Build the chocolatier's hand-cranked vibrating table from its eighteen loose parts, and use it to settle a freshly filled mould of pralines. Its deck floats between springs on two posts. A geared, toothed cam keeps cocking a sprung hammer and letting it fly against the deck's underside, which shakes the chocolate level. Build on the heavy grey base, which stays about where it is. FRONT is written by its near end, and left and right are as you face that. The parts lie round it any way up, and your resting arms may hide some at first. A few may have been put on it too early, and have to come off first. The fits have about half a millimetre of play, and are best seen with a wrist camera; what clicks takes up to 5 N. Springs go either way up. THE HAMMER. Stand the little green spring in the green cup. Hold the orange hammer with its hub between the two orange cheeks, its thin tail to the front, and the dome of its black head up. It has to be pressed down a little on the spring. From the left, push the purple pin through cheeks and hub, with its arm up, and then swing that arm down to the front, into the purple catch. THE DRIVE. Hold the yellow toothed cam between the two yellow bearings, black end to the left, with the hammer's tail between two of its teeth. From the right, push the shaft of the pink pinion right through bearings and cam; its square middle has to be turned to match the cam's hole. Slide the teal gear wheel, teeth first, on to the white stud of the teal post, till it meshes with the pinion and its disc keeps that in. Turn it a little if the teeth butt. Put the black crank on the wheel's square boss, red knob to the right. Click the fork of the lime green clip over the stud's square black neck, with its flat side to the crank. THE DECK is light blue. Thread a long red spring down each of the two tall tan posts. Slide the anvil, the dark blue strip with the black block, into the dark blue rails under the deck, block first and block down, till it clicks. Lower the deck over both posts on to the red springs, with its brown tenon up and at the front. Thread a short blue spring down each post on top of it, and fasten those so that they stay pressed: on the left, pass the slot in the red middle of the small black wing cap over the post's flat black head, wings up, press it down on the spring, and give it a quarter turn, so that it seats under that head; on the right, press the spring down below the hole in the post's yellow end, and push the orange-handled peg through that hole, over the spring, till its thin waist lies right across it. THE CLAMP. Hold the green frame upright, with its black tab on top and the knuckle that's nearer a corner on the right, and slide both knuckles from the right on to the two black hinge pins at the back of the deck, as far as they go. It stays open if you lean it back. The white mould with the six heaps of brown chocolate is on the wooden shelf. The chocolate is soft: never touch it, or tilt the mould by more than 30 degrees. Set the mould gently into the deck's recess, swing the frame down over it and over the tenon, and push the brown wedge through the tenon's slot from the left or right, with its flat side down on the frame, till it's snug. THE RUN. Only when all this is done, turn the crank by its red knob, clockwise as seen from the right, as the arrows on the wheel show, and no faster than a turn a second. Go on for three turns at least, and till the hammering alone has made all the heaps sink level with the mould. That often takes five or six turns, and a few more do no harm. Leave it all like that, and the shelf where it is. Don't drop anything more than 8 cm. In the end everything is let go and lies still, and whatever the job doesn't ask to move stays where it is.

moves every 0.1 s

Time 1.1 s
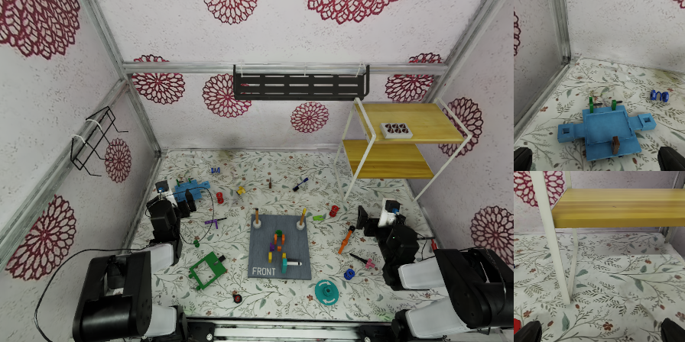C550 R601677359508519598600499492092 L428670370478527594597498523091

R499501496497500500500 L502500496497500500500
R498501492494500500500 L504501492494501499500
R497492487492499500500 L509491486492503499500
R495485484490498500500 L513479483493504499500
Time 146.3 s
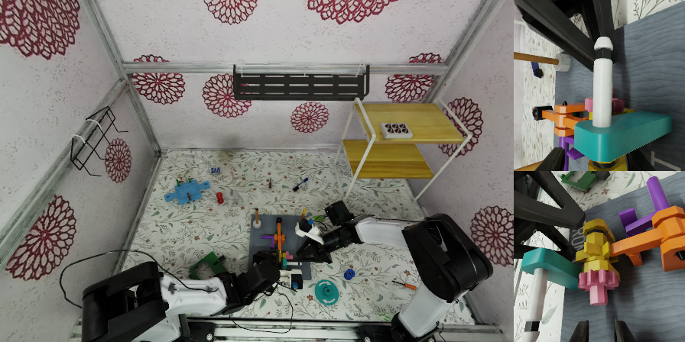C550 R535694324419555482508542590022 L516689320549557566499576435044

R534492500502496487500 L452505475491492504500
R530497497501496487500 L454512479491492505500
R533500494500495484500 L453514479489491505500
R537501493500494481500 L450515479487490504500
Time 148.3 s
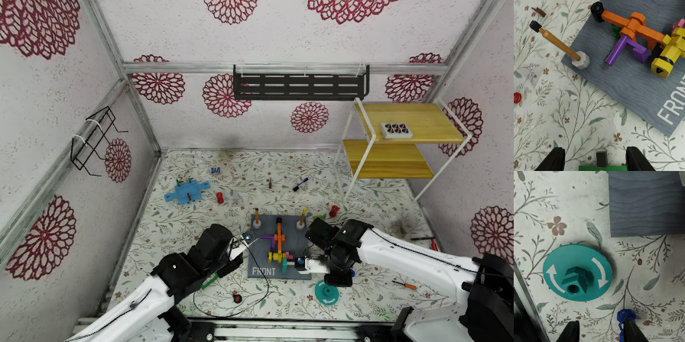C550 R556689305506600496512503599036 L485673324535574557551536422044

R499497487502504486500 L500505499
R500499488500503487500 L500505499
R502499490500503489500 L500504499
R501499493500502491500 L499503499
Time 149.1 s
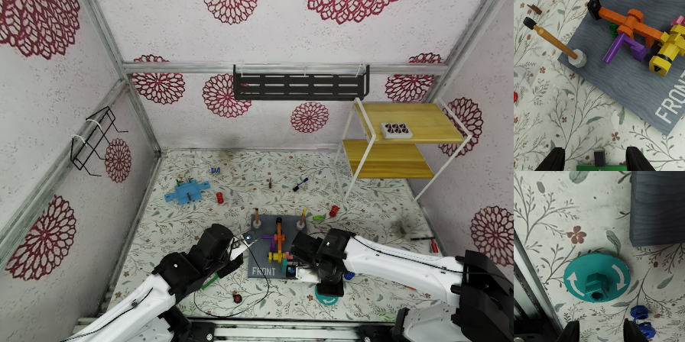C550 R553689300515599498514500599036 L485673323535575556550535421044

R501500496499501494500
R503499498499500495500
R504499499499500495500
R504499499499500495500
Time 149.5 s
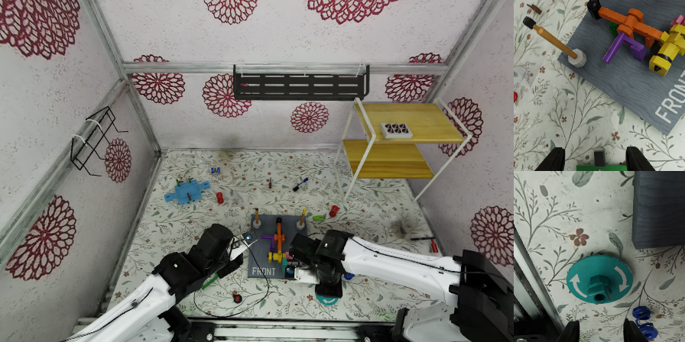C550 R552689299516599498515500599036 L485674323535575556550535421044

R504499499499500495500
R504500499499500496500
R503500499499499497500
R502500499
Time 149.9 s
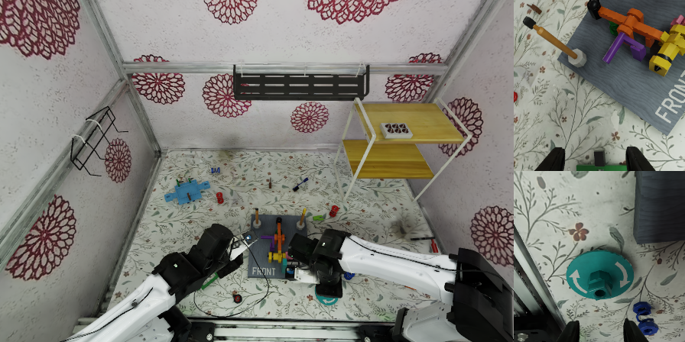C550 R553688299519598497515500599036 L485674323535575556550535421044

hold
hold
hold
hold
R501500500501495497500
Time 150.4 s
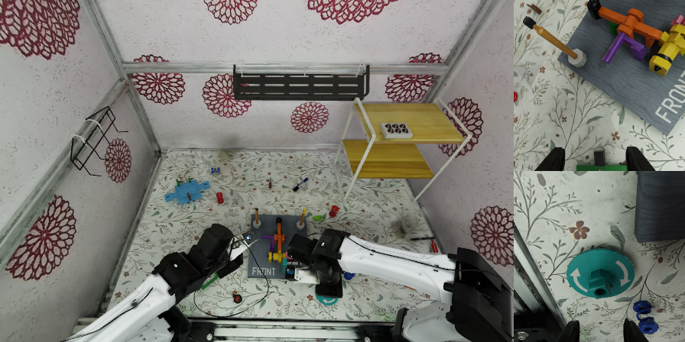C550 R553688299520598497515500599036 L485674323535575556550535421044

R502499500502491494500
R502499500502484492500
R502499500502480490500
R501499500502477490500
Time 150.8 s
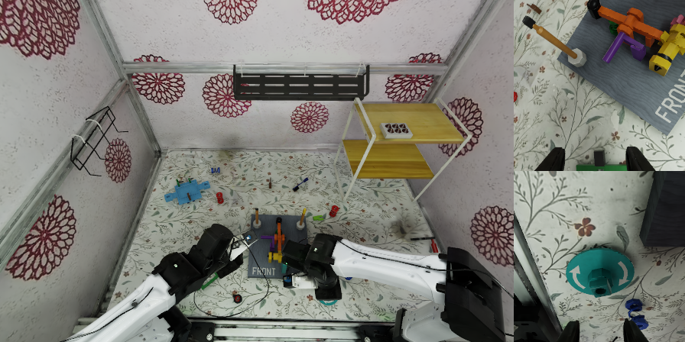C550 R552688298528596502500498600036 L485674323535575556550535421044

R500499499501475489500
R501499499501476490500
R501499499501477490500
R501500499500482492500
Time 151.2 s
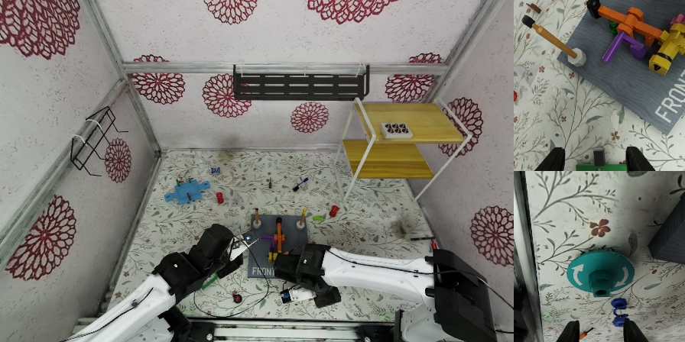C550 R551689297535593511476498597036 L485674323535575556550535421044

R500500499499487494500
R501500501499492497500
R503499501499495498500
R503499501500497498500
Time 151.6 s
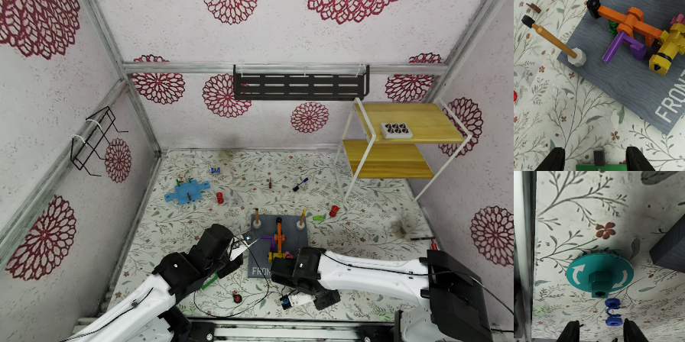C550 R550689297536592513468499595036 L485674323535575556550535421044

R503499500
R503499500
R503500500
R502500500
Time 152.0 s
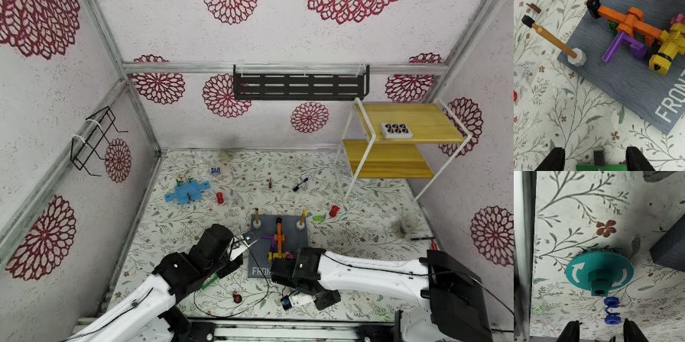C550 R551689297537592514467499594036 L485674323535575556550535421044

hold
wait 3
R501506502500500501500
R501511505501500502500
R503517505
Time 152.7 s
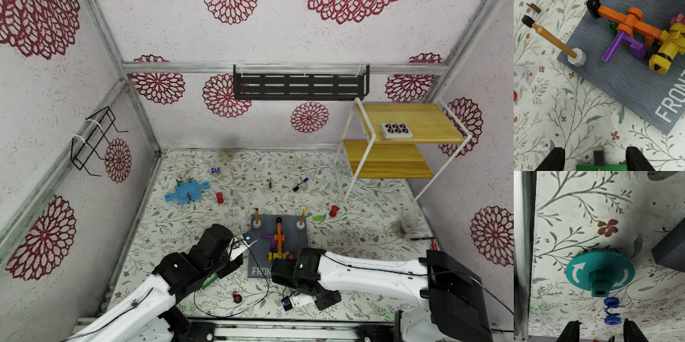C550 R551690297537592514466500594036 L485674323535575556550535421044

R504520505
R502517505501501503500
R501515506501501503500
R500514506501501503500
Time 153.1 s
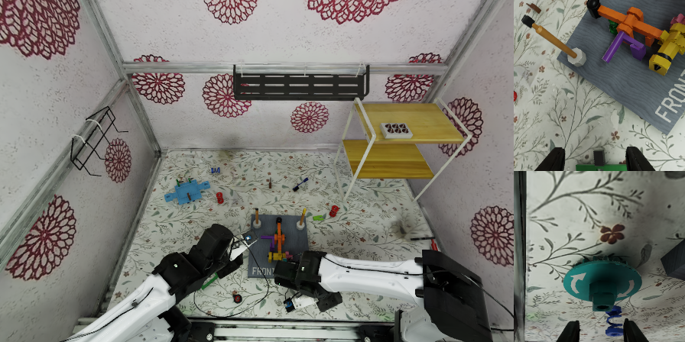C550 R553694297537592514465500594036 L485674323535575556550535421044

R501514505
R502513504
R503512504500501501500
R505512503500502500500
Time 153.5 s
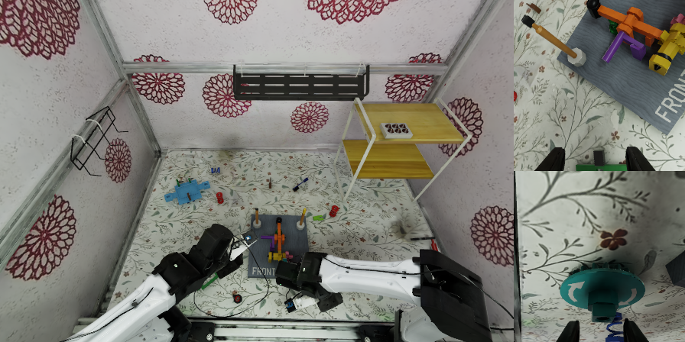C550 R554696298537592514465500594036 L485674323535575556550535421044

R504510503
R503508502
R501506503
R501505503
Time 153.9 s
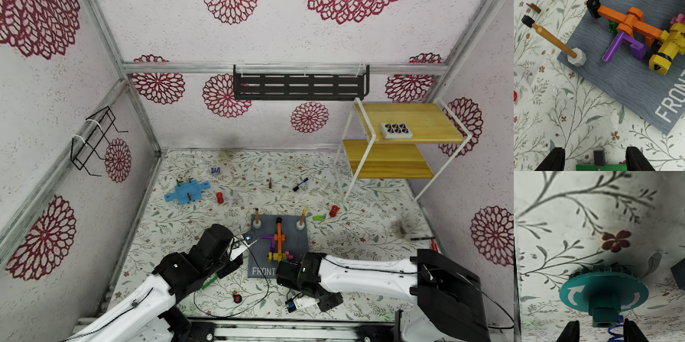C550 R555697298537592514465500594036 L485674323535575556550535421044

R501505503
R502505502
R501504502
R500503501
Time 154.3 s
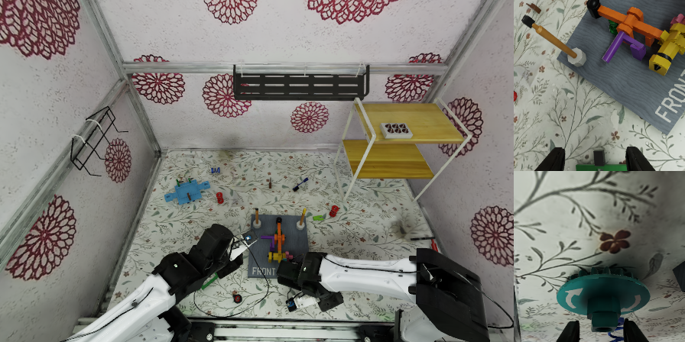C550 R555698298537592514466500594036 L485674323535575556550535421044

hold
hold
hold
hold
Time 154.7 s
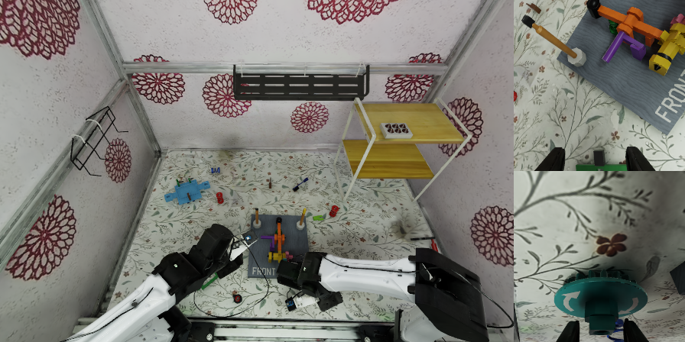C550 R555698298537592514466499594036 L485674323535575556550535421044

R501500500500500499464
R501500500500500499464
R501500500500500499483
R501500500500500499483
R501500500500500499483
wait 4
R503493498499500499490
R505486497498500498490
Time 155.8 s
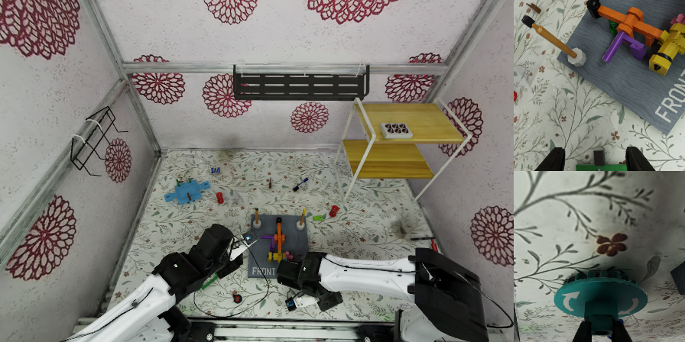C550 R555698298537592514466500594018 L485674323535575556550535421044

R502480497497501501490
R498474498496502506490
R490472501495504515490
R486472502494505521490
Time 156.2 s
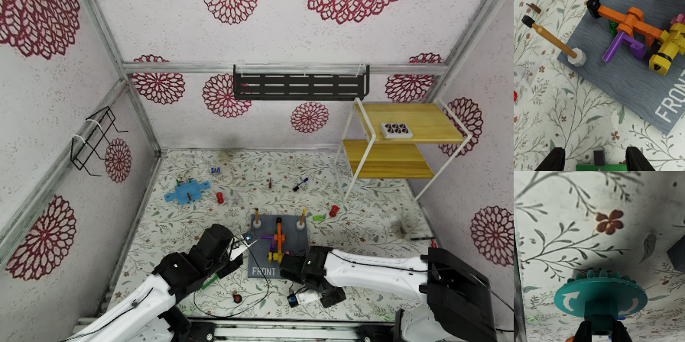C550 R556694299534594510470501595018 L485674323535575556550535421044

R485474502492506524490
R484477502491505526490
R483478502490505528490
R481479503491504529490
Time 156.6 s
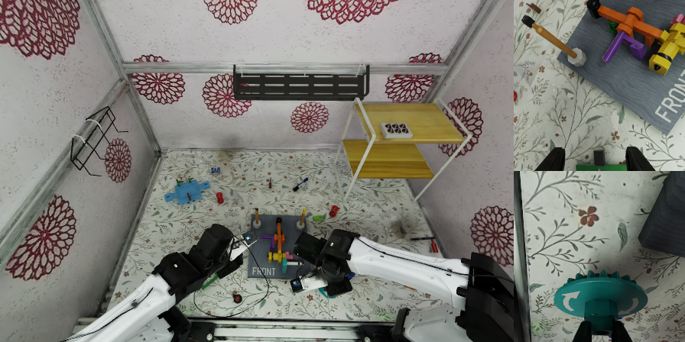C550 R555688302514599501480502598018 L485674323535575556550535421044

R480481503491504530490
R480484502491503530490
R480487502492503531490
R479487503493503532490
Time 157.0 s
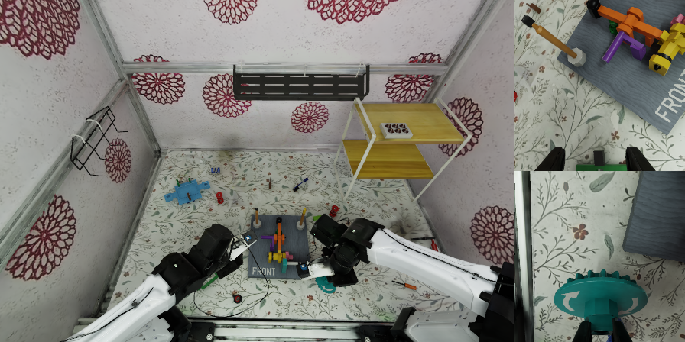C550 R554685304491599493489506599018 L485674323535575556550535421044

R478487504493503532490
R477486506494503533490
R477485507495503533490
R477484507495503533490
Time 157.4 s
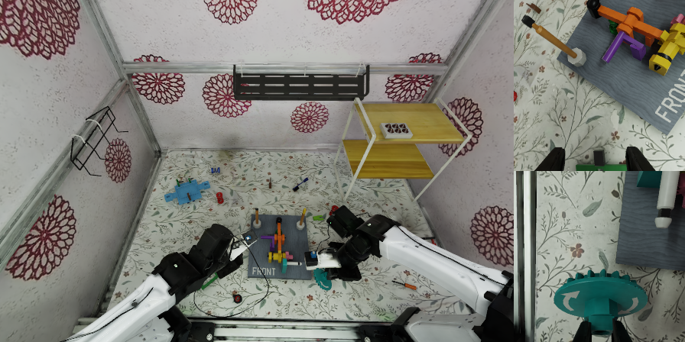C550 R553685306467594487496512599018 L485674323535575556550535421044

R476482508496502534490
R477482508497502534490
R478483509498503534490
R478483510498503534490
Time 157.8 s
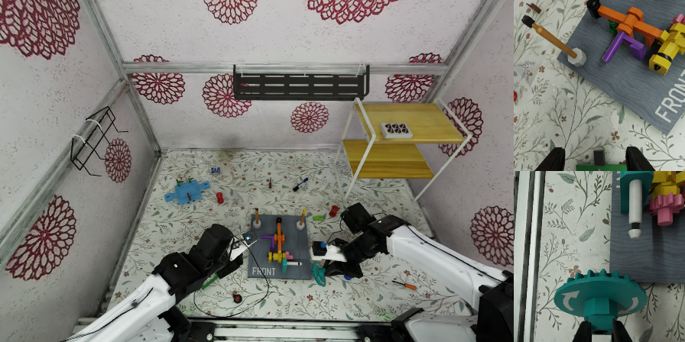C550 R552685309445582485501518598018 L485674323535575556550535421044

R479484512499503534490
R479486513499503534490
R481488512499504534490
R482488513500504534490
